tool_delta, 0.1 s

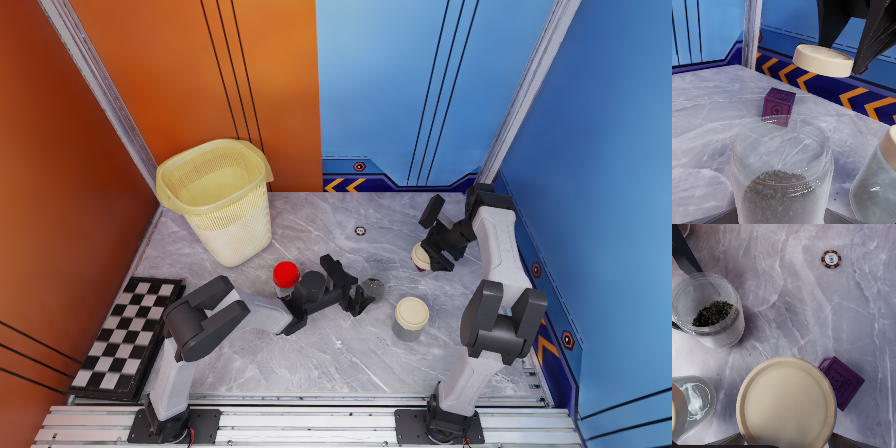R 276 726 486, -43 87 25, 49 -1 87, 69. L 79 827 446, 85 18 49, 51 -17 -84, 71. Camera 881, 0 77 64, 100 0 0

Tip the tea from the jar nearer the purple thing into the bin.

R500500500500500500490 L580507499497519498489
